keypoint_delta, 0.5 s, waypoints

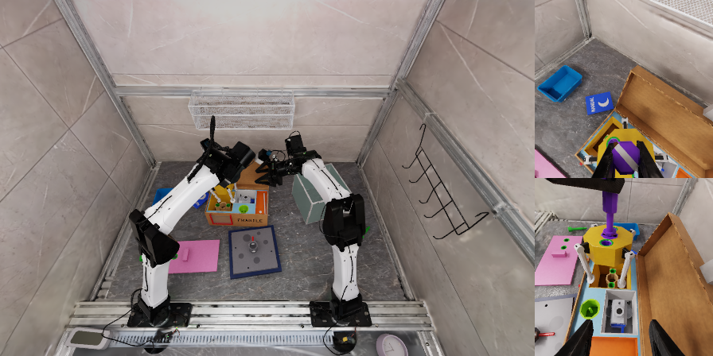R -28 660 568, -89 46 4, 2 -6 100, 49. L -181 602 549, -43 62 66, 79 -10 60, 19. Camera 905, 1 76 65, 100 -1 0

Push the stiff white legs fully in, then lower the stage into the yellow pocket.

R496512496502493479494502488 L506525502454485482484477503
